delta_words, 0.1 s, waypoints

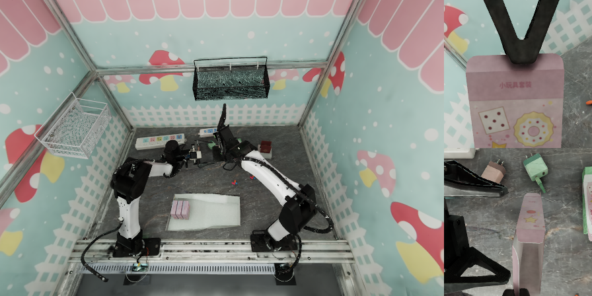R -27 691 491, -31 77 55, 95 19 25, 3. L -73 742 530, 100 -3 8, 8 62 -78, 91. Camera 922, -2 80 60, 100 2 0

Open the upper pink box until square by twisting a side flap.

R right 0 tipleft 1 close 2 L right 10 down 13 away 12 tipnear 2 ccw 2 open 1
